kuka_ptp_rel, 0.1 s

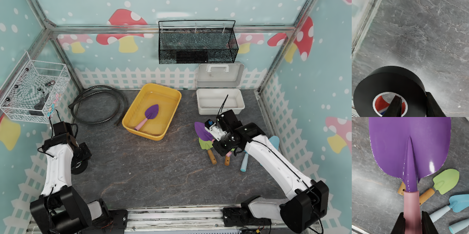R joints 25 75 66 -63 3 -16, 261 -194 173, 31 9 -95, 63 -77 13, 21. L joints 23 73 55 -60 -2 -10, 223 408 122, 17 11 -98, 56 -83 1, 29. Camera -118 27 940, 57 -4 -82, -2 -100 3

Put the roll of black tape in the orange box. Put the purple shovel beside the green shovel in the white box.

R: PTP_REL {A1 -3.19, A2 3.68, A3 4.45, A4 0.32, A5 0.43, A6 -7.13}
R: GRIP(0.0)
L: PTP_REL {A1 -6.61, A2 3.04, A3 2.64, A4 0.29, A5 -0.44, A6 -2.80}
L: GRIP(0.0)
